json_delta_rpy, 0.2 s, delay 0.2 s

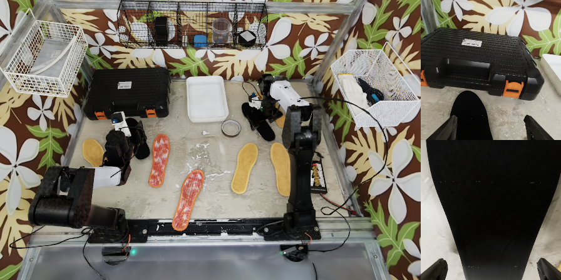R 449 -256 24, -4 -1 -100, 42 -91 -1, 90. L 376 289 125, 97 4 -24, 7 -99 15, 69. Camera -147 8 871, 52 -3 -85, -2 -100 2

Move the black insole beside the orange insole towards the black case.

{"right": {"position": {"x": 0.0, "y": -0.5, "z": -3.9}, "rotation": {"roll": 0.0, "pitch": -0.1, "yaw": 0.0}}, "left": {"position": {"x": 8.1, "y": -5.6, "z": 0.2}, "rotation": {"roll": -4.7, "pitch": 4.2, "yaw": 4.6}, "grip": 0.51}}
